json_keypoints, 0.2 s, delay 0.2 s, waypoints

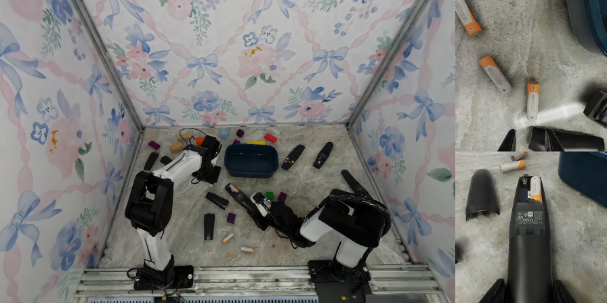R 237 -32 16, 63 59 -50, 69 -73 0, 39. L 361 146 66, 21 -7 -98, -34 -94 0, 27. Camera -118 68 882, 61 0 -80, -3 -100 -2
{"right": {"points": [161.7, -103.3, 76.2, 216.8, -10.8, 15.5, 257.6, -54.0, 15.8]}, "left": {"points": [336.0, 155.0, 183.4, 352.9, 124.1, 66.3, 369.0, 168.4, 66.4]}}

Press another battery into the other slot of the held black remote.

{"right": {"points": [160.9, -102.8, 75.7, 230.1, -25.5, 14.7, 243.7, -40.1, 14.8]}, "left": {"points": [337.9, 152.3, 157.3, 354.5, 121.4, 40.1, 370.2, 166.3, 40.1]}}
